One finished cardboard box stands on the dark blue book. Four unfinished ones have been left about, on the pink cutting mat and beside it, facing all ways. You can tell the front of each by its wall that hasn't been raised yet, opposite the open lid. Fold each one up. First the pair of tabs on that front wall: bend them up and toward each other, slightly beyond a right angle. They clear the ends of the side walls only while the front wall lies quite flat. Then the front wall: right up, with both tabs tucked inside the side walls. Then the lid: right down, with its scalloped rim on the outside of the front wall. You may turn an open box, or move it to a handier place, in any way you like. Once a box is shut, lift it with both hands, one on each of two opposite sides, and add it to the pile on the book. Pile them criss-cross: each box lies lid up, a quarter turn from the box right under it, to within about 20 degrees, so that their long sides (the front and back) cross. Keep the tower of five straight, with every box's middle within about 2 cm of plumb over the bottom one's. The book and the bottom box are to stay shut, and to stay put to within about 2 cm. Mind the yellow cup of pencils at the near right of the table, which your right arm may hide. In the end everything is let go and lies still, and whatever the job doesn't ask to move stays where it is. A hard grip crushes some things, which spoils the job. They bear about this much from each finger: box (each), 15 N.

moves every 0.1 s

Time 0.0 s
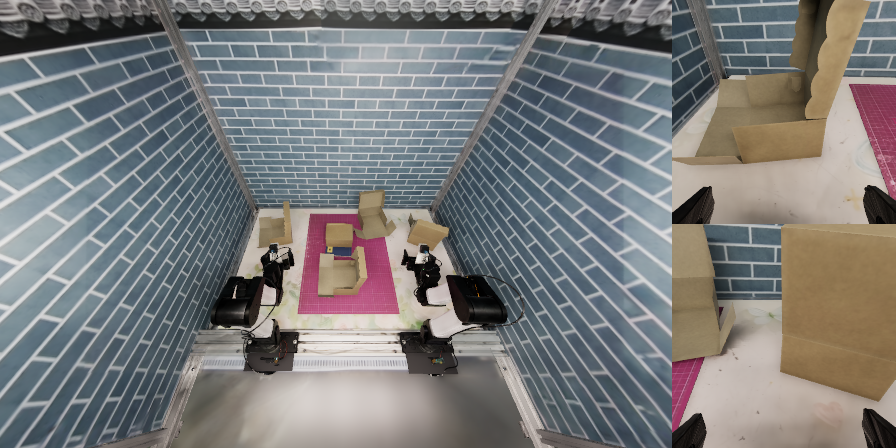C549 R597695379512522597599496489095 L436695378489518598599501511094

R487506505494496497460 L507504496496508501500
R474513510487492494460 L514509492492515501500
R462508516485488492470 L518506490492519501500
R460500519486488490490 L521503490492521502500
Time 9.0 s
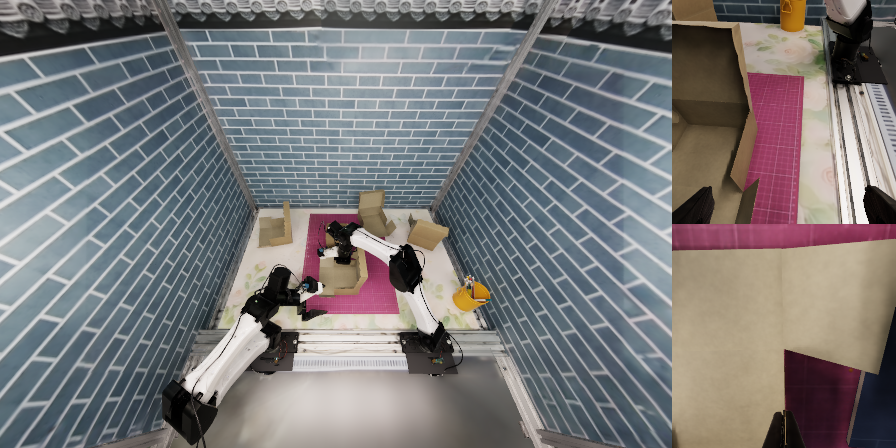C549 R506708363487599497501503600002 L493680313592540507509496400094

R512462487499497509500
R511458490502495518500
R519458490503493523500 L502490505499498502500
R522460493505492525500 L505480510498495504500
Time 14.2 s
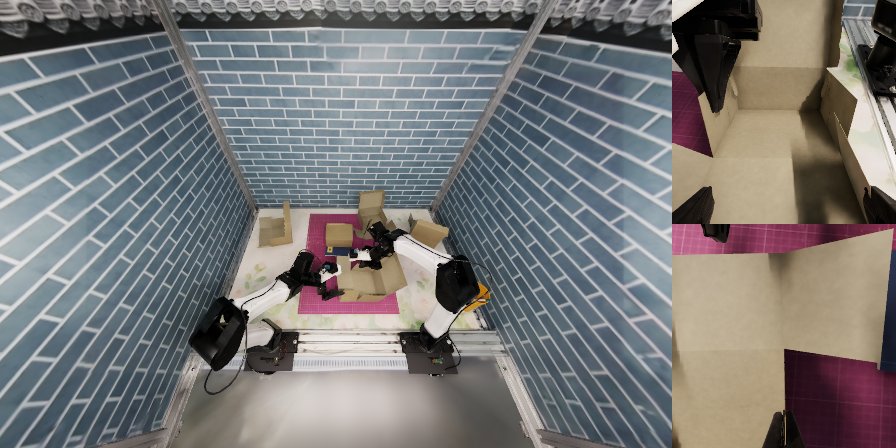C549 R530696353452587494492503600002 L508688333592538505508494400094

L474489501502504499500
L483499516500504501500
L490506532499503502500
L494503528500503501500
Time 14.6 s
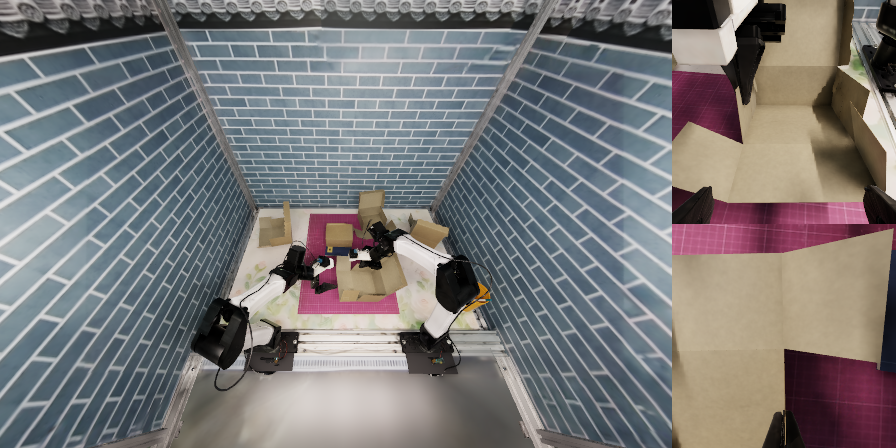C549 R530696353452587494492503600002 L502686340592538505508494400094

L496499529502502500500
L498499531502501499500
L497501539501499500500
L497502532
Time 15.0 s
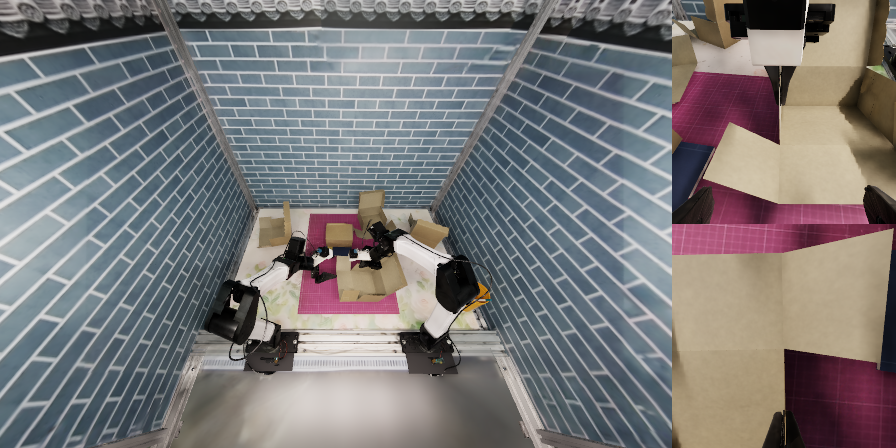C549 R530696353452587494492503600002 L502686352592538507509496401094

L510505526503498500500
L524510520503498499500
L530514520503497499500
L521523507500497501500
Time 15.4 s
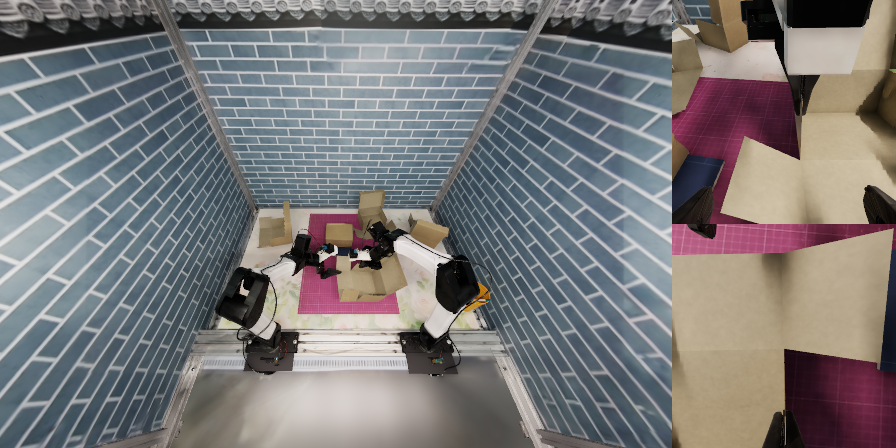C549 R530696353452587494492503600002 L508690356593537507508497400094

L508528496499496502500
L499526491498496503500
L500513481496496503500
L505496475496496503500
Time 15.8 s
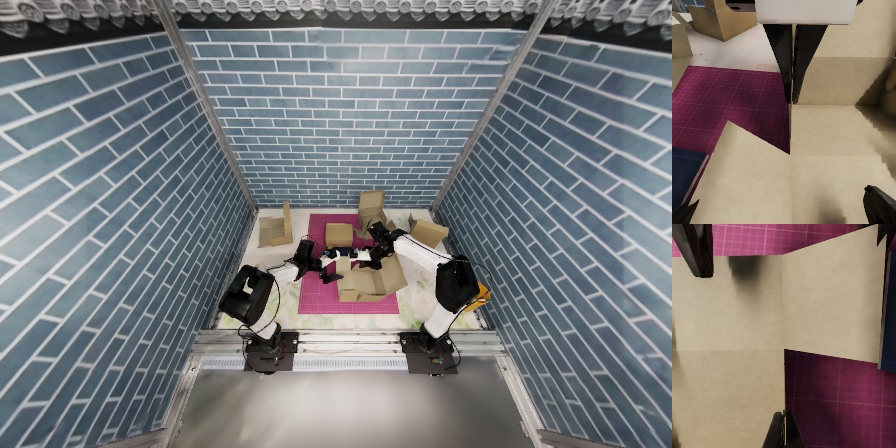C549 R530696353452587493492503600002 L510695352592538507510495401094

L508485466498497502500
L508482463499497502500
L503494475498496503500
L499508476496498504500
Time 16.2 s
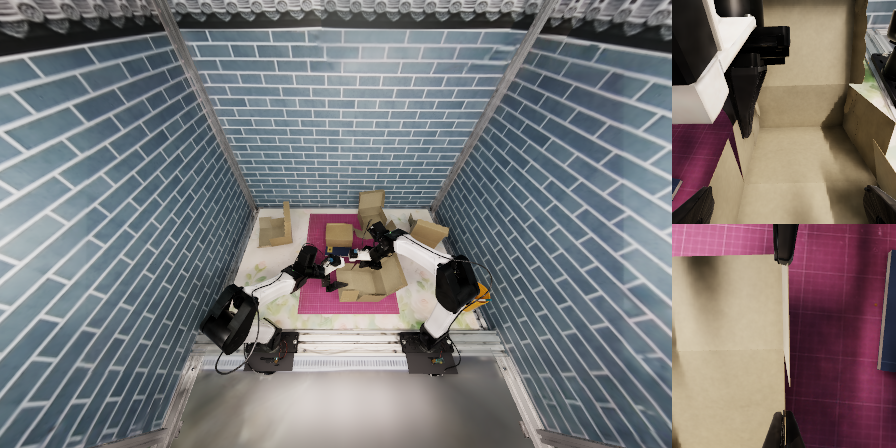C549 R530696353452587493492503600002 L514686341593535506507499400094

L496516475495500505500
L481510478496501504500
L469498485498501502500
L463491491499502501500
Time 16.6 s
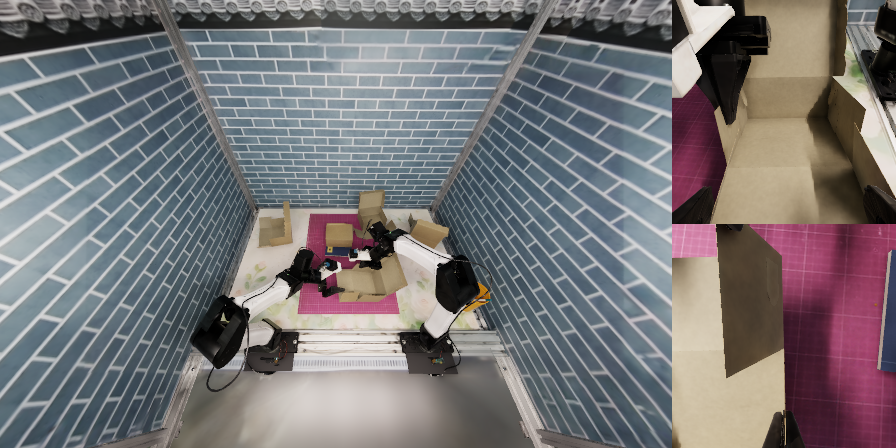C549 R530696353452587493492503600002 L508686336593536507508498400094

L468511492504501499460
L478531488507501498460
L486547488505500499466
L492546494504498499486
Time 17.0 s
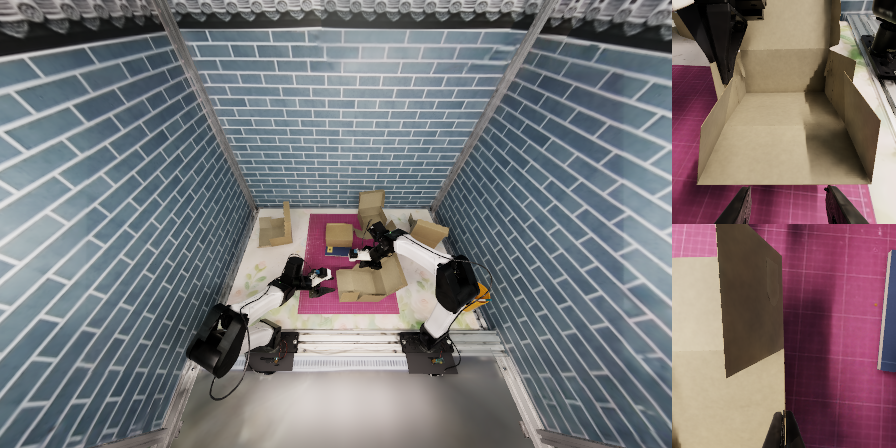C549 R530696353452587493492503600002 L501696332593536508509498400045

L497535503505497499493
L512524506503497500500
L526516508500496501500
L534513509497496502500
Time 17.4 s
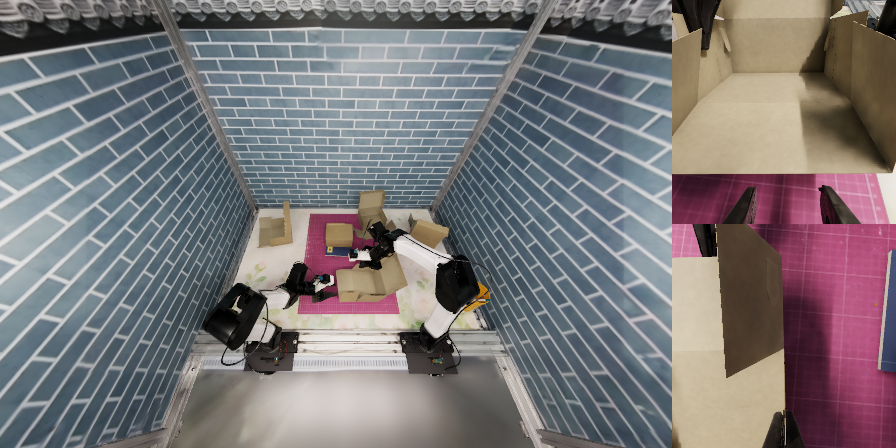C549 R530696353452587493492503600002 L505706330593537506508495400041

L523495506495495504500
L511476506495495505500
L511463508498494503500
L516467508499495502500
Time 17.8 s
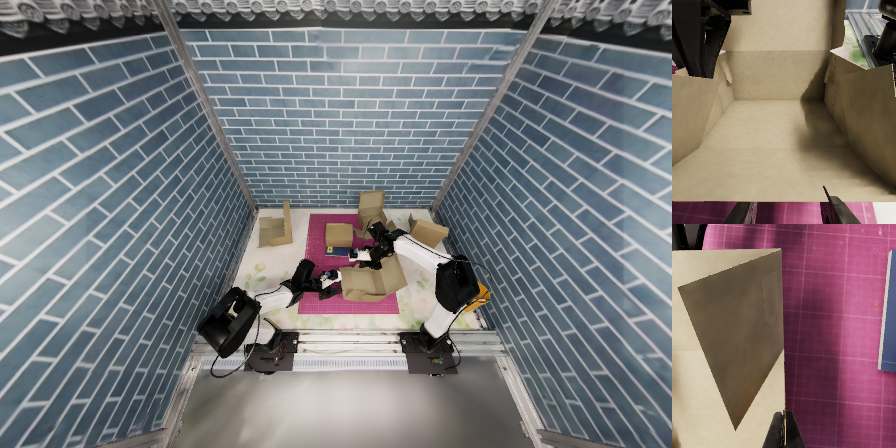C549 R530696353452587493492503600002 L512696332593536507509497400041

L518482507497495504500
L524492509497495503500
L531492513500495501500
L528495513501495501500
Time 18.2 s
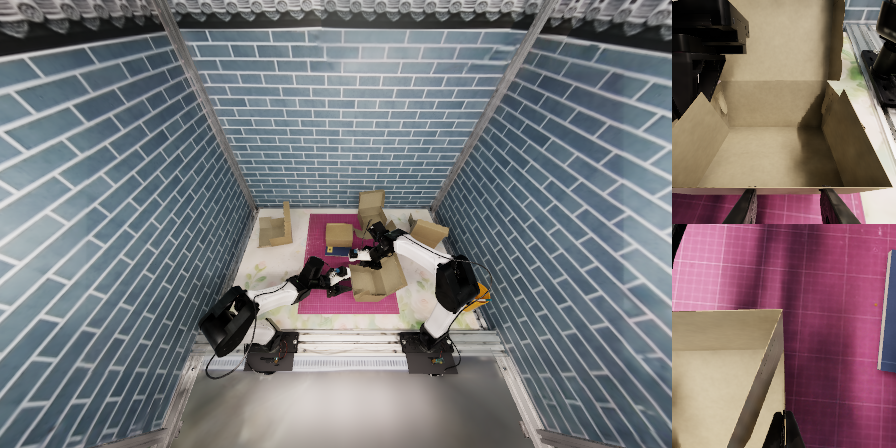C549 R530696353452587493492503600002 L520691332593537506508495400041

L527497513502496500500
L527498512502496499500
L520502508501498500500
L512505504500499502500
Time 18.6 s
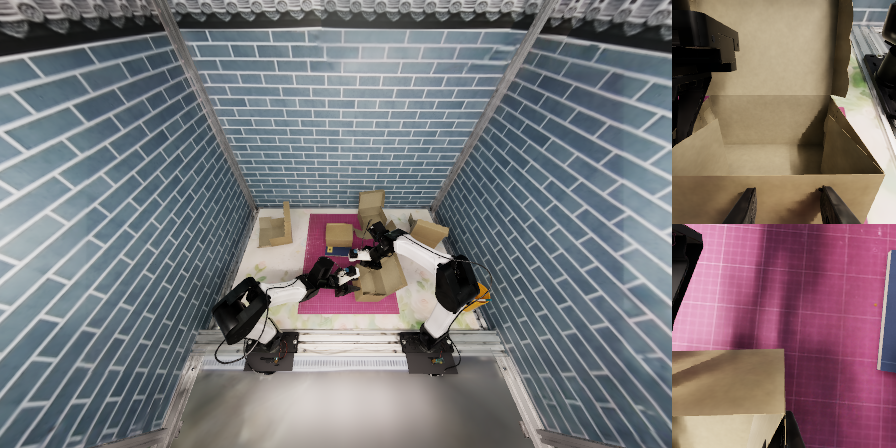C549 R530696353452587493492503600002 L527692332593538505507495400041

L490502499499500502500
L475500495498501503500
L468500490497503504500
L459502487498503504500
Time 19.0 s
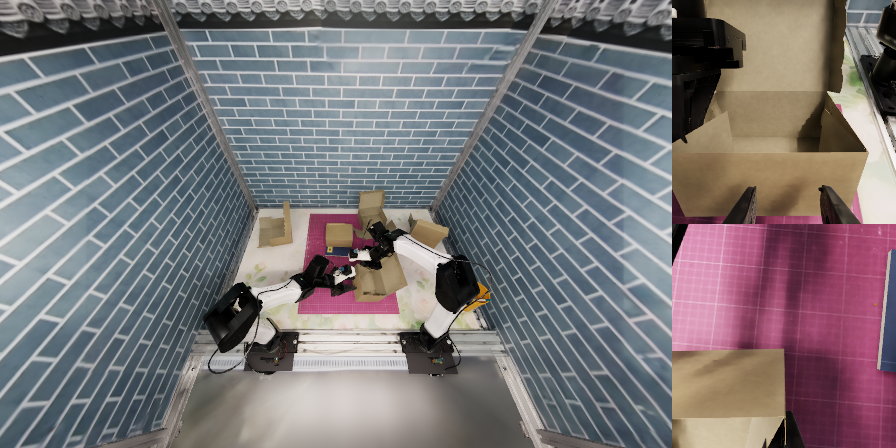C549 R530696353452587493492503600002 L522689332593537505507494400041

L456507484498504504500
L466512485497504504500
R506496504497503493500 L466511484497504503500
R512492507494506486500 L463510482496505503500
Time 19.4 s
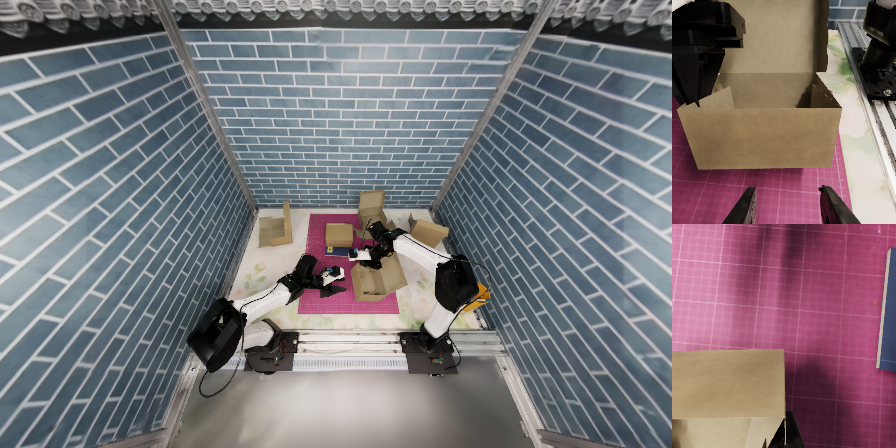C549 R530695354454588493493504600002 L511689330592538504506494400041

R512492506494506487500 L468510485497504503500
R498498502493506484500 L472505491499502502500
R483504498492506481500 L475504497500500502500
R472506499492505480500 L472502502501497501500
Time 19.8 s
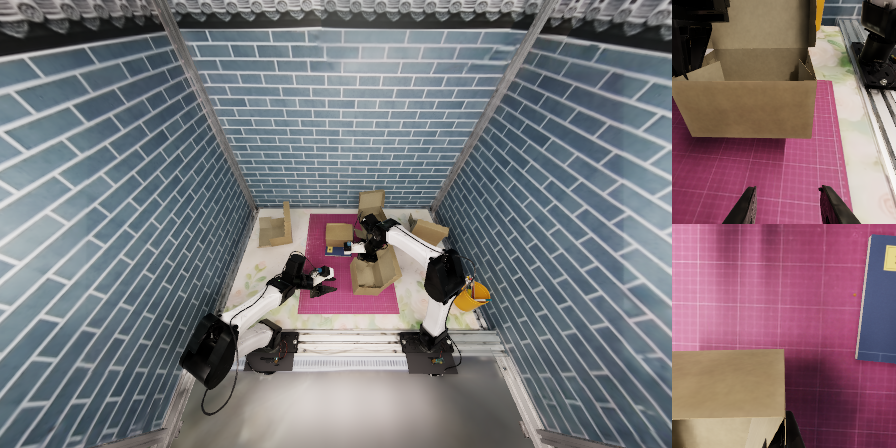C549 R526693359465593493497507600002 L502688331592538507509496400041

R470512502496506482500 L480502500
R479516505499507483500 L490505494
R486518508501508485500 L497508492497503501500
R488516509502507487500 L498508493497502502500
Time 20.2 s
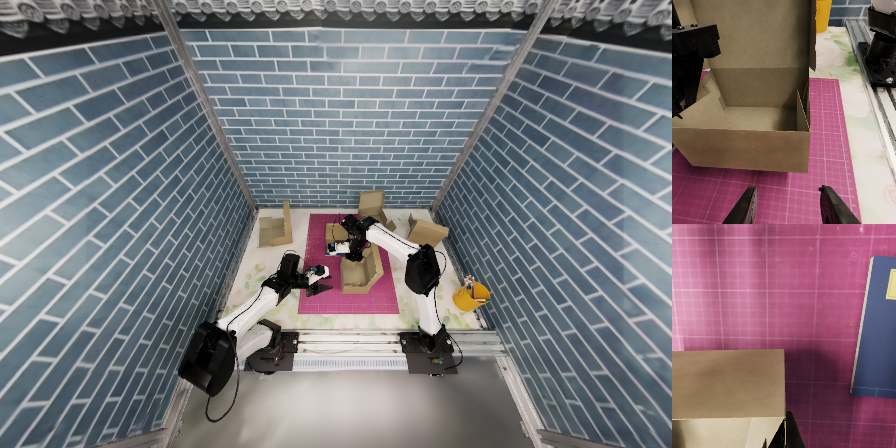C549 R515698362477597493501507600002 L499686332593537508510498401041

R493511506501506491500 L498508494497502502500
R494509504502504493500 L497508495497501502500
R495508502502503495500 L498506497
R494508501502502496500 L498504498
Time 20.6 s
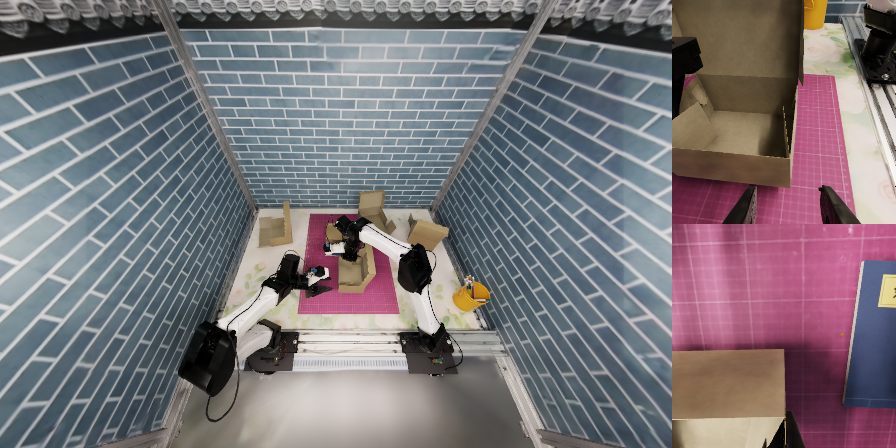C549 R512701364482598496504505600002 L498688331592538507509496400041

R493508500502501496500 L499503499
R493507501502501497500
R493506503502501498500
R493506503502501498500
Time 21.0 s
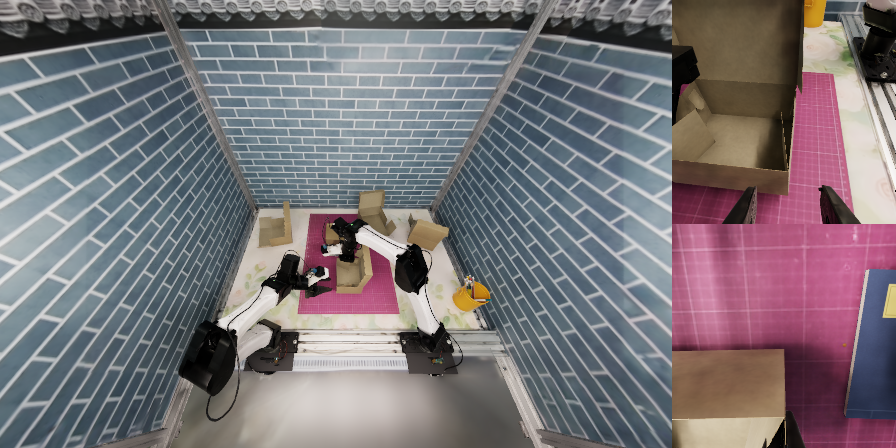C549 R509703364484599497504503600002 L498688330592539506509495400041

R493506503502501498500
R494505502
R497504501
R499502500
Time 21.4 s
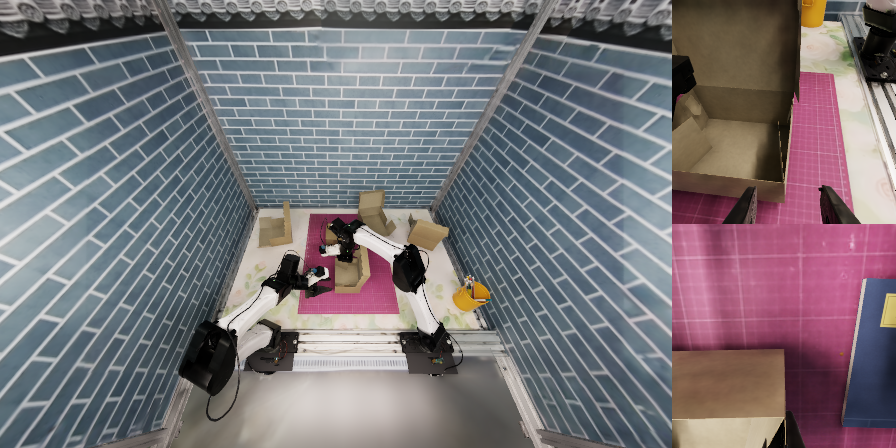C549 R508704364484599498504502600002 L498688330592539506509495400041

hold
hold
hold
hold
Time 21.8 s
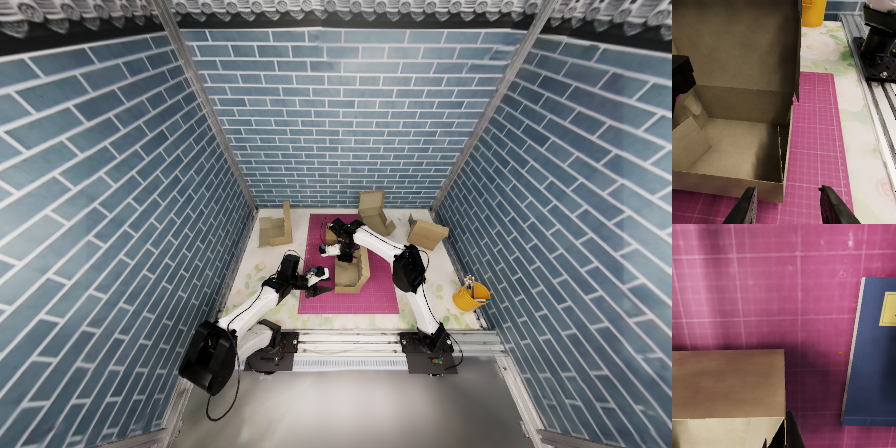C549 R508704365485599499504502600002 L498688330592539506509495401041

hold
hold
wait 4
R498508500
R496516499501500500500
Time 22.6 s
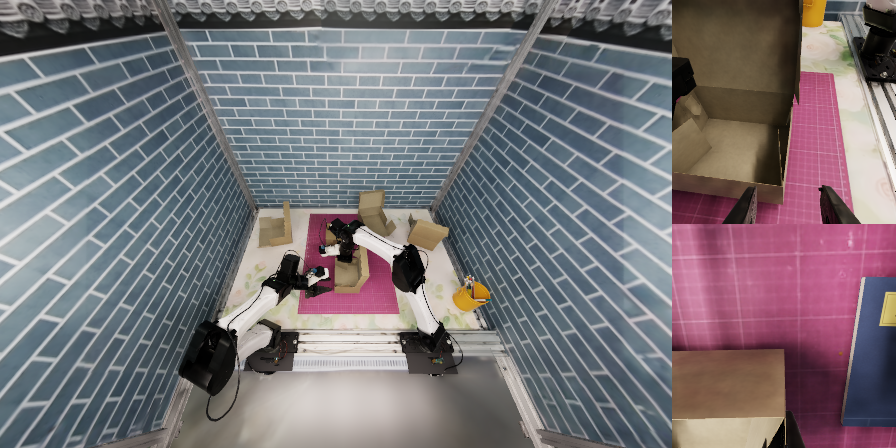C549 R507704365485599500505501600002 L498688330592539506509495401041

R497519498
R501521496499500499500
R502515497499500499507
R502509499499500499507
